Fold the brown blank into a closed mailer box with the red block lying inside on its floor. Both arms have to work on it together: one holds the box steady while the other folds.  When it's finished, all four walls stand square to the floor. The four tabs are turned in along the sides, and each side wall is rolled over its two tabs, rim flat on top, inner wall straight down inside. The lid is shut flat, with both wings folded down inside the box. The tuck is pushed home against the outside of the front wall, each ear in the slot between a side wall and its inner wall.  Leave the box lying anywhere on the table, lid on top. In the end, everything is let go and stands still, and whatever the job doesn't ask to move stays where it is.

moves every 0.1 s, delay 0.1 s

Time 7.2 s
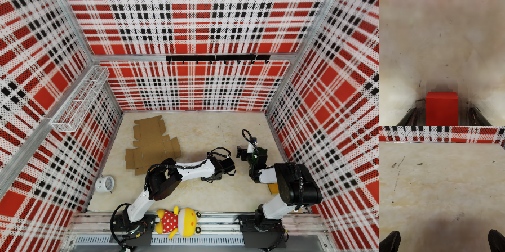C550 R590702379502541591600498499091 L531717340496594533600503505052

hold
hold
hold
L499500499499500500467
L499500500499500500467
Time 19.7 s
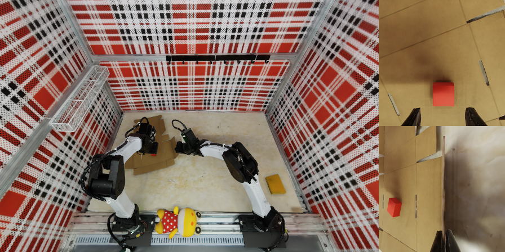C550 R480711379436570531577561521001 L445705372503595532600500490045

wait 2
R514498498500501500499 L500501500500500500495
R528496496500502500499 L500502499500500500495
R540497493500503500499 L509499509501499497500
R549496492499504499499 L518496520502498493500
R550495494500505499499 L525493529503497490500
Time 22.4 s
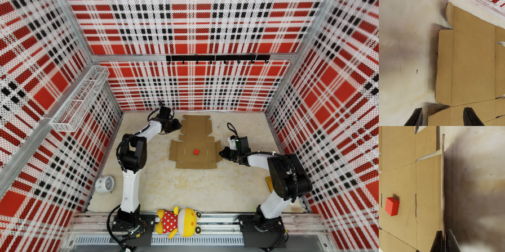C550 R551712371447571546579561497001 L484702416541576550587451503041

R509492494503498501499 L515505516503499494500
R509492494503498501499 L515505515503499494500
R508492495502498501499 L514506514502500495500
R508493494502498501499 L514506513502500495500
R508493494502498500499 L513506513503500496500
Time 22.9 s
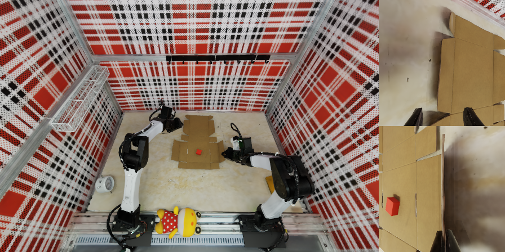C550 R555712371447571547579561496001 L486702419544573552585447504041

R507493494503498500499 L513506512502500496500
R504493494502498501499 L511506510502500497500
R502493495503498501499 L510505508502500497500
R500493496502497501499 L508506506502501498500
R500493496502497501499 L507506506
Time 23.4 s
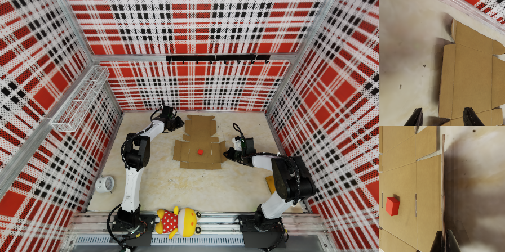C550 R557712370448571547579561496001 L488702421545572552584445504041

R499493496502497501499 L507506505
R499492496502497501499 L506507505
R498493496502498501499 L506506504
R498494498502498501499 L504504503
R498496500 L502500502
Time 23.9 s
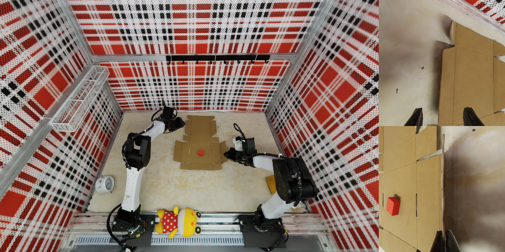C550 R557711369447570547579561498001 L490704422546571553583444503041

R498497501 L501497502
R499498501 L500497502
R499498501
hold
L499502499
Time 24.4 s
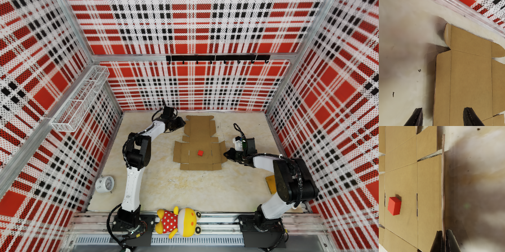C550 R557710369446570547579562499001 L490703423547570554583444502041

L499502499
L499502499
L499502499
L499502499
L499502499
L499502499
L499502499
L499502499
L499502499
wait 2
R500502501501500500523 L500502499
R501505501501500500523
R507496494500500500517 L500502499
R514489486
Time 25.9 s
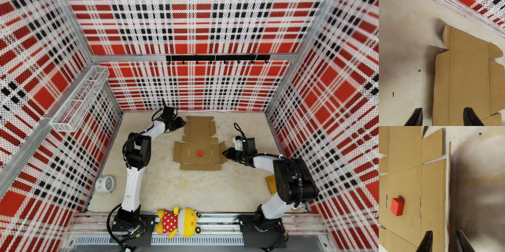C550 R557708370446568549579562500023 L490703423547570554583444502041

R502476485
R486468487
R474481493494493494500
R472494501493489489500
R478506507492488484500
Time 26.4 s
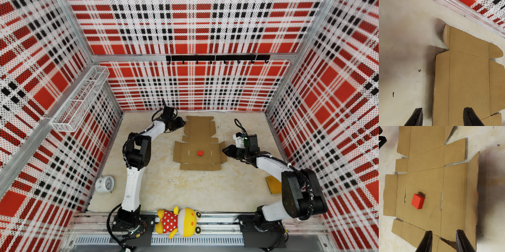C550 R551695369444567548579561508023 L490703423547570553583444502041

R482518505490486481500
R483523503489485479500
R483522502490483479500
R483520502491482479500
R483520501491482478500
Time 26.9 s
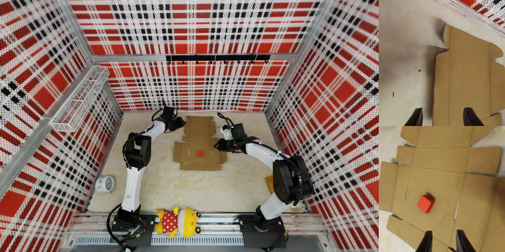C550 R541695375449579534586545523023 L490703423547570553583444502041

R492520497492488483500
R494520495492489483500
R497520495491490484500
R494519499492489484500
R496518497493491487500
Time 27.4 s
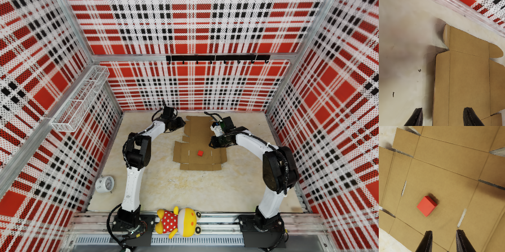C550 R534696378457587525588533535023 L490703423547570553583444502041

R499518493492493488500
R501518493492494488500
R499517496493494489500
R498517496493493489500
R498518495493493489500
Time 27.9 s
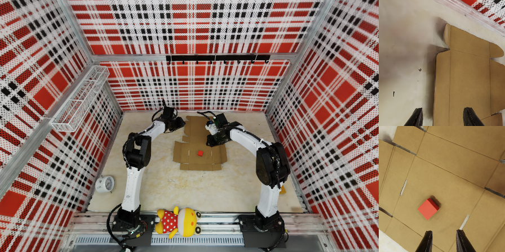C550 R531696379462590520587527542023 L490703422547571553583444502041

R498518496493493489500
R501517494493495490500
R504517493494497492500
R506517492494499493500
R506517492494499494500
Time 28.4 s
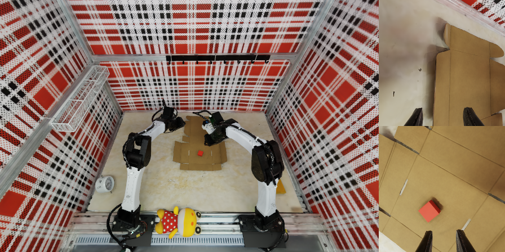C550 R529697380466592517586523547023 L490703422547571553583444502041

R505516492494499494500
R505516493494499494500
R504514494495500495500
R502509496497500497500
R501503498
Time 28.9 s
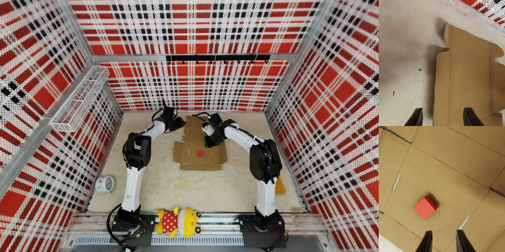C550 R531701378470595513586521546023 L490703422547571553583444502041

hold
hold
hold
hold
R500509501500500501477
R499518500500500501477
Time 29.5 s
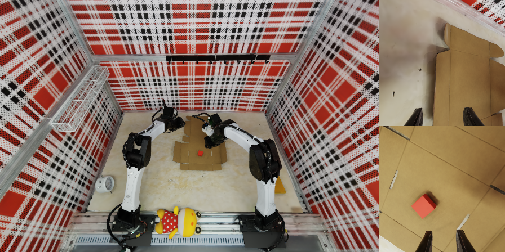C550 R531701378471595512586521546009 L490703422547571553583444502041

R500528500500499501491
R501536498
R500537498 L502509500
R499535499 L505518500500502500500
R499527501 L508525501
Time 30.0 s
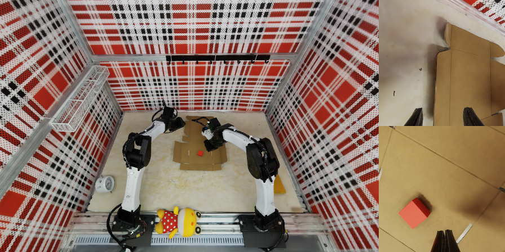C550 R531712377471595511586521546000 L490706422546572552583444503041

R499521501 L511527502501504499500
R502519497499500499500 L512518503503504499500
R506519491497500497500 L512509504504503498500
R511522486494500495500 L511504504505503499500
R513524482493500494500 L511508502504503499500
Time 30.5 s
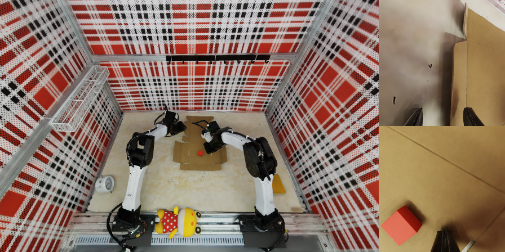C550 R531716377472595511586520546000 L492714422547572551583444502040

R516528478491500492500 L513508501502502499500
R520533473488500490500 L515508500
R523537469486501489500 L517508498
R526542465484501487500 L519508498
R526542465484501487500 L516506498
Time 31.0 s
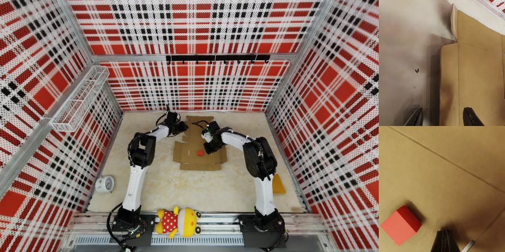C550 R531716377472595511586520546000 L496714423549569553582443499040

R526541465484501487500 L512503498
R525541466485501487500 L509499497
R525541466485501488500 L508495498
R526541466485501487500 L510491498
R525541466485501487500 L511487500
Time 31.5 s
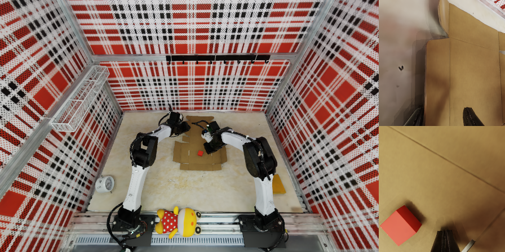C550 R531716377472595511586520546000 L499714422549571551582443500040

R525541466485501487500 L513484502
R525541466485501488500 L513483504
R525541466485501488500 L511485504
R525541466485501488500 L512487503
R526541466485501487500 L511488504
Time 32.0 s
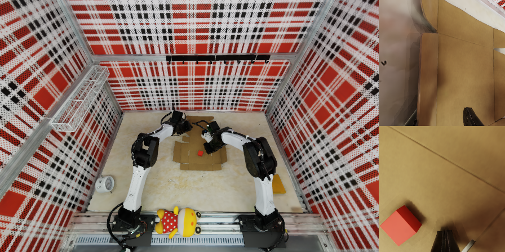C550 R531716377472595511586520546000 L503712421548572550583444501040

R526541466485501487500 L512488505
R526541466485501487500 L512487505503500500500
R526541466485501487500 L513488505503500500500
R525541466485501488500 L510489505
R525541466485501488500 L509489505
